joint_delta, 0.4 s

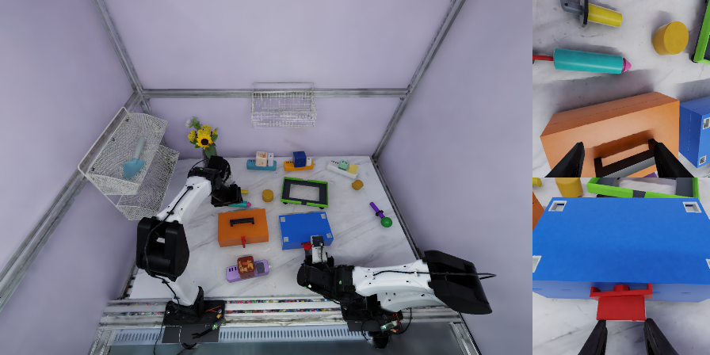R joints 77 71 23 -14 51 56, 178 -116 61, 82 9 -56, 12 -99 1, 34. L joints -12 98 82 -57 14 -15, 360 182 143, 23 -30 -92, -3 -95 30, 59. Camera -128 63 874, 64 -1 -77, -2 -100 0

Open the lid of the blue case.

R500500500500500500499 L475599591486392139501
